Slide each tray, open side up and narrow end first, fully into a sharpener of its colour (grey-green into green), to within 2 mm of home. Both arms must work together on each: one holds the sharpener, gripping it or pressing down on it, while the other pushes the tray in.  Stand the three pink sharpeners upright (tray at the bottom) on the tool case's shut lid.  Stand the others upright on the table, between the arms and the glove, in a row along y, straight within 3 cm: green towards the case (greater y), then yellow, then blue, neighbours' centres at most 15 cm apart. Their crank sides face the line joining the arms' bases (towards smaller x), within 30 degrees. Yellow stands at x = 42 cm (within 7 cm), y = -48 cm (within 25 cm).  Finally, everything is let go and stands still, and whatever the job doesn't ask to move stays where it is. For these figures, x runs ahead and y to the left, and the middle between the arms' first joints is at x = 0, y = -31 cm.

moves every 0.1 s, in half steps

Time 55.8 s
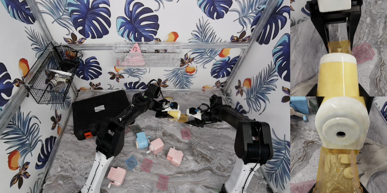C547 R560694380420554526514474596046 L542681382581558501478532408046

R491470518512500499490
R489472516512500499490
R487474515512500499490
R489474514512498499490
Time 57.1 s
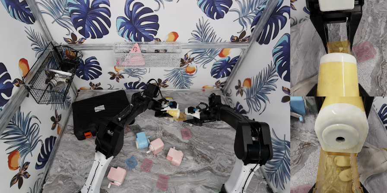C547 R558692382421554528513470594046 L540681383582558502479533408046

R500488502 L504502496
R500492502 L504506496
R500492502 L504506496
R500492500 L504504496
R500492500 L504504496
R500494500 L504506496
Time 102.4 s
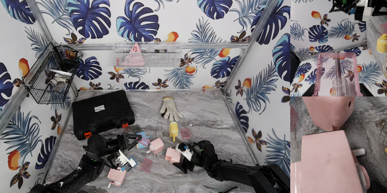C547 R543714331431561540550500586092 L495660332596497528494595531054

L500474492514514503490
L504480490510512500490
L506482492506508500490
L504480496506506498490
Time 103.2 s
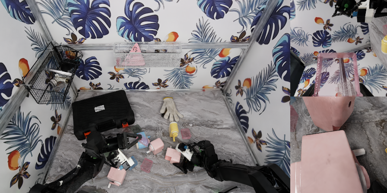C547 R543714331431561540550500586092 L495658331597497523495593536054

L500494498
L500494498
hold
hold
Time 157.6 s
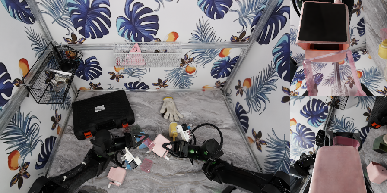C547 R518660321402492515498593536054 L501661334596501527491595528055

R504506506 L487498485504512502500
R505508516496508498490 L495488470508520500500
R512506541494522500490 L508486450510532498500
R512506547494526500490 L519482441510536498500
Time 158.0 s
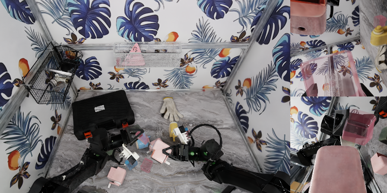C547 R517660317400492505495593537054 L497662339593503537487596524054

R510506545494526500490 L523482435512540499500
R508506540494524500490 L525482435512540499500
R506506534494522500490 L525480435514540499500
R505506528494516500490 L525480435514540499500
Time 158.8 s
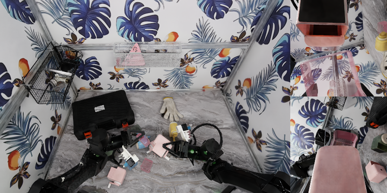C547 R519661323402493517499594535054 L498660336595501530490595528054

L509496470504520500500
R500498496 L507500478502516500500
R500498496 L505500484500510500500
R500498496 L502502492
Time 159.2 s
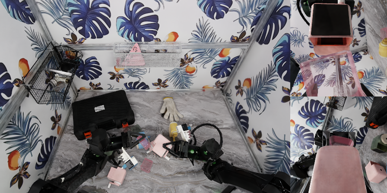C547 R519661323402493518499594534054 L499660332598500522493594532054

R500498496
hold
L500502504
L500502504
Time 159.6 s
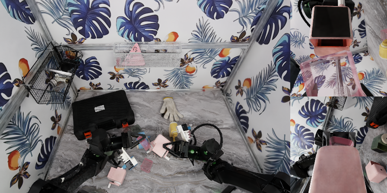C547 R519661322402493517499594535054 L499660332598500521493594532054

L500502504
L500502504
L500502502
L500502502
hold
L484502501484490499500
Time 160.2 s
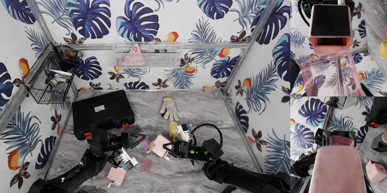C547 R519661322402493517499594535054 L499660332598500521493595531054

L466502502472482497500
L452502502460474494500
L444508503454470494500
L444518505446468493500
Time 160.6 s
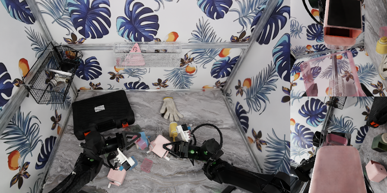C547 R519661322402493517499594535054 L493656331595500531493598520054

L446526507442468493500
L444530507440468493500
L444532507438468493500
L444532505438466493500
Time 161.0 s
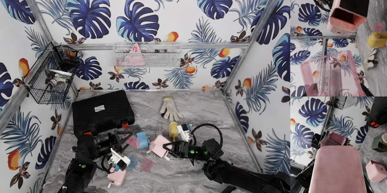C547 R519661322402493517499594535054 L485656332589505545496600497054

L446530503438468491500
L444524503440468491500
L444516505444466491500
L444512503446468491500
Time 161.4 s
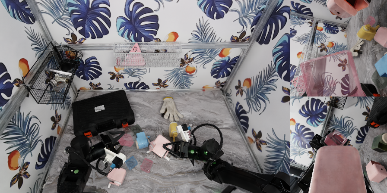C547 R519661322402493517499594535054 L476658332580515558502596472054

L446514499446468489500
L446514499444468489500
L446514495446470489500
L446512493446470489500
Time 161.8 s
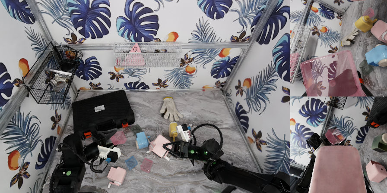C547 R519661322402493517499594535054 L468657333571526566512587453054

L446514493446470489500
L450518492446470489500
L450518492446470489500
L450518490449470488500
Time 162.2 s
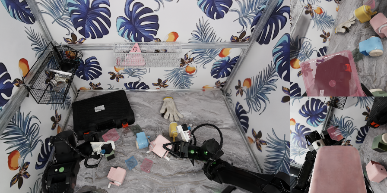C547 R519661322402493517499594535054 L459658334561539569524574437054

L449516488449470488500
L451514488449470488500
L453512486451472488500
L471512485464480490500
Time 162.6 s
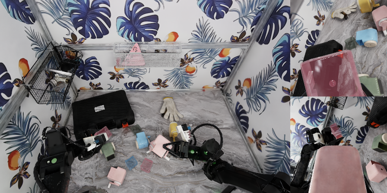C547 R519661322402493517499594535054 L451658334552552568538557427054

L473512483466482492500
L475512485468482492500
L471500489470482493500
L481500489478486493500
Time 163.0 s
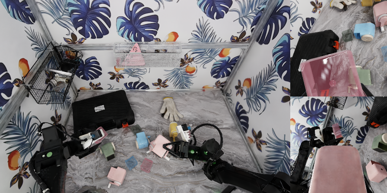C547 R519661322402493517499594535054 L447659334548560565545547424054

L484506489480488493500
L486506489482490493500
L484500491482488495500
L482498493482488495500
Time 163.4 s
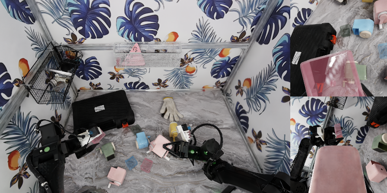C547 R519661322402493517499594535054 L444660334546565560550537422054

L482500493482488495500
L484500491484488495500
L492500492490492496500
L498498492494496496500
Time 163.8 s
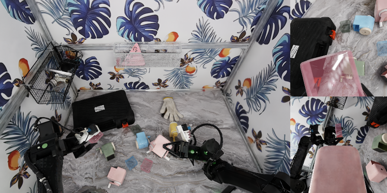C547 R519661322402493517499594535054 L442661333543569558554532422054

L500498494496496496500
L500496496
L498496496
L500494496
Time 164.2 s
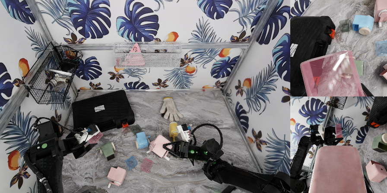C547 R519661322402493517499594535054 L441661333543569558555530422054

L500496498
L502496498
hold
hold
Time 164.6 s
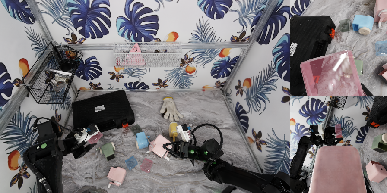C547 R519661322402493517499594535054 L441661332543569558556530423054

hold
L486508499488492497500
L470518499476484495500
L454538500464476492500
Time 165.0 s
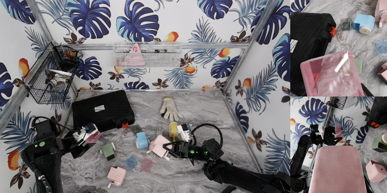C547 R519661322402493517499594535054 L439661333542571556560524424054

L448558496456472494500
L450578490456472496500
L453584488458474496500
L463576488466478498500
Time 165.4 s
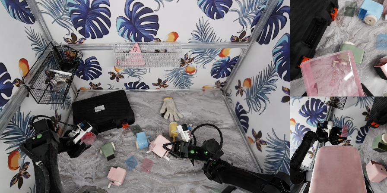C547 R519661322402493517499594535054 L432668333538579548570509429054

L467586488468480498500
L468592490470482499500
L466602492470482499500
L472578495478488501500
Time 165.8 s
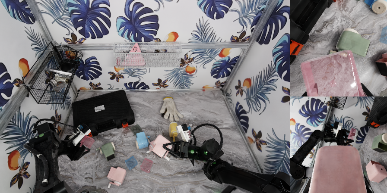C547 R519661322402493517499594535054 L427682332537585538577495436054

L476578495482490503500
L478582495486490503500
L478600493482488501500
L482580491484492501500
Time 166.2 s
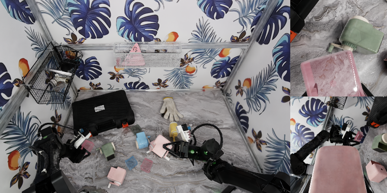C547 R519661322402493517499594535054 L424693332536587533580489441054

L484578495490494504500
L486578497494496504500
L492588494492496502500
L492582492492498502500
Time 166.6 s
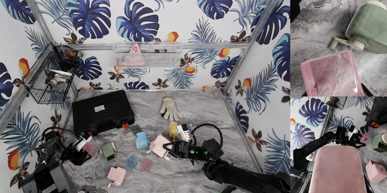C547 R519661322402493517499594535054 L423704332536588531581488443054

L492568496
L494556496
L496550494
L498544492
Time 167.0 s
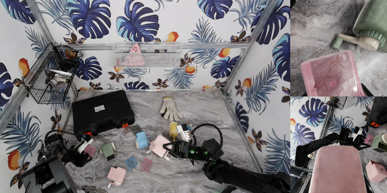C547 R519661322402493517499594535054 L422711333535588532581489443054

L500538490
L503536488
L503536484
L505532484494500502500
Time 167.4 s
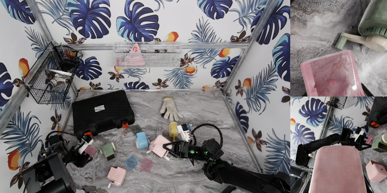C547 R519661322402493517499594535054 L422713334534588533581490443054

L505528482494500502500
L505522482494500500500
L505518482492500500500
L505514482492500500514
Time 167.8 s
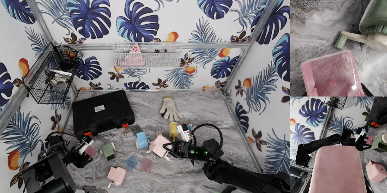C547 R519661322402493517499594535054 L422714333534588533582490443056

L507512482492500500508
L507508484492500500519
L505506486494500500513
L505506486494502500509
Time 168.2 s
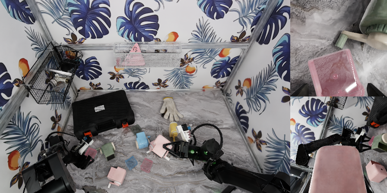C547 R519661322402493517499594535054 L422714333534588533582490443077

L507506486494502500500
L505506486
L505506488
L505506488
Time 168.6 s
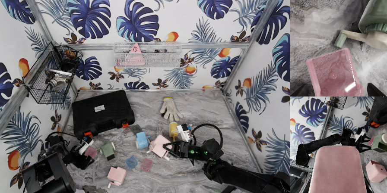C547 R519661322402493517499594535054 L422714333534589532582489443078

L505506488
L504504490
L504504494
L504504496
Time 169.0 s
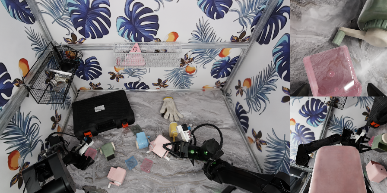C547 R519661322402493517499594535054 L422715332534589531582489444078

L502502498
hold
hold
hold
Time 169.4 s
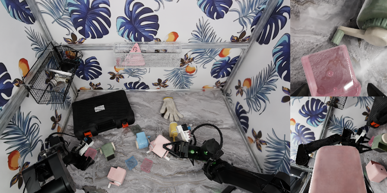C547 R519661322402493517499594535054 L422715332534589530582488443078

L492470494
L485442485
L479420481508494498500
L475410485518490499500
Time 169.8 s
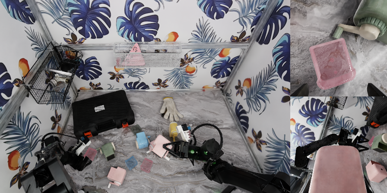C547 R519661322402493517499594535054 L419708329532589532583490445078

L491438486526486491500
L504464490535484486500
L512484497541482484500
L512490501545482484500
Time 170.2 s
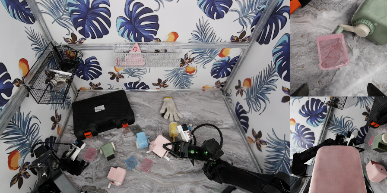C547 R519661322402493517499594535054 L419704324532583546588492453078

L505484512549482488500
L499480518553480491500
L497478520554480493500
L495476518554478493500
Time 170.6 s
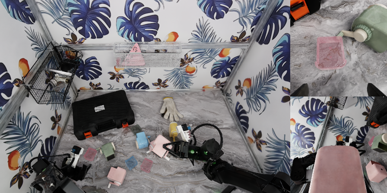C547 R519661322402493517499594535054 L421706323530570565593495463078

L493474520542486494500
L491472522530494497500
L489472521522498499500
L491478516516498499500
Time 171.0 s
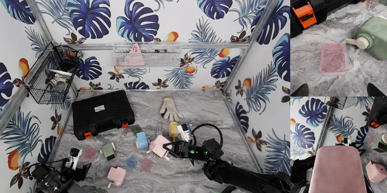C547 R519661322402493517499594535054 L420704324527562574594499466078

L493484512512498497500
L496486510508498496500
L498490508506498498500
L498494506
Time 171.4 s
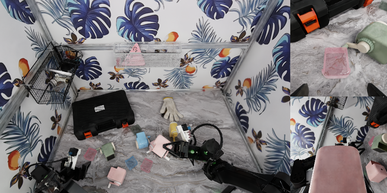C547 R519661322402493517499594535054 L420703325527559576594499467078

L498496504
hold
hold
hold
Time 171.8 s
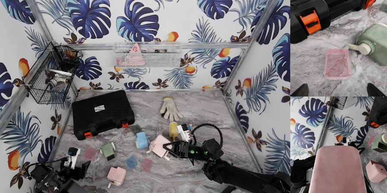C547 R519661322402493517499594535054 L419702325527558577595499468078

L505518514500498500500
L509532526500494500500
L507534528500494502500
L491530530500490504500
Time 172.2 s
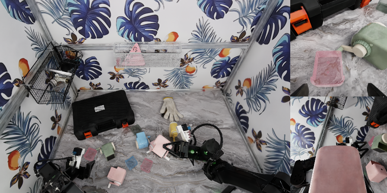C547 R519661322402493517499594535054 L424707328530557577594496466078

L477526529500490508500
L479528525498490508500
L483524521500492508500
L483520519500494510500
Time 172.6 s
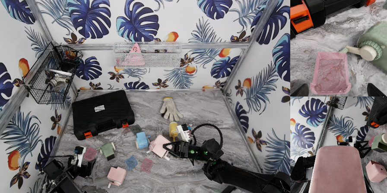C547 R519661322402493517499594535054 L423710331528557577595496469078

L481518517500494510500
L483518517500494510500
L485520515500494508500
L487518513498496508500
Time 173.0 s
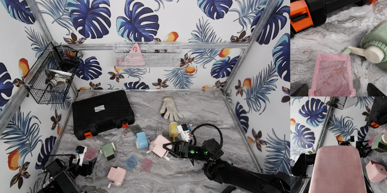C547 R519661322402493517499594535054 L423713332528557578595496469078

L485512511500496508500
L484506507500496508500
L486506505500496508500
L488508501498496506500
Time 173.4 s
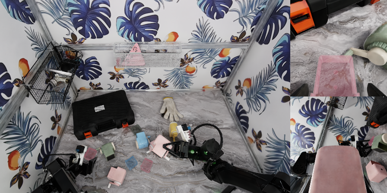C547 R519661322402493517499594535054 L423713333527556578595497469078

L490508502496496506500
L492508500496496506500
L494504500
L496502500
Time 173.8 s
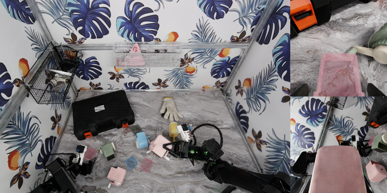C547 R519661322402493517499594535054 L422714333524558578596499471078

hold
hold
hold
hold
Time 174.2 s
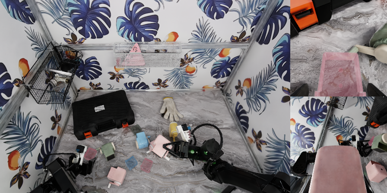C547 R519661322402493517499594535054 L421714333524559577596499471078

L502498500502500500460
L502498500502500500460
L502498500502502500460
L500498500500502500460
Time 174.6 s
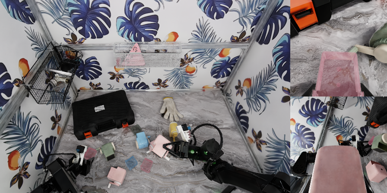C547 R519661322402493517499594535054 L422715333524558578596499471054

L500498502500502500460
L500498502500502498460
hold
hold
hold
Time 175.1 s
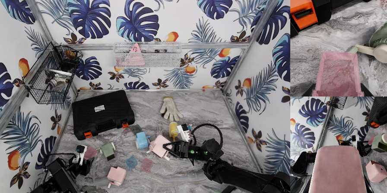C547 R519661322402493517499594535054 L422714333524559577596499471054

hold
hold
hold
hold
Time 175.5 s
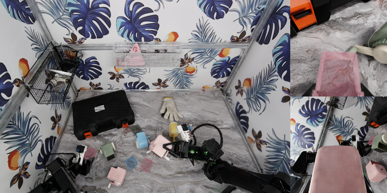C547 R519661322402493517499594535054 L422714333525559577595498470054

hold
hold
L500464500
L500428500
L514408501510510510490
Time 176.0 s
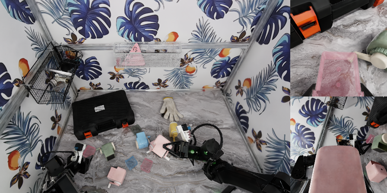C547 R519661322402493517499594535054 L421706335523556579595503470054

L536418494513522513490
L559460483512530511490
L565480481511536513490
L559480487519536517490
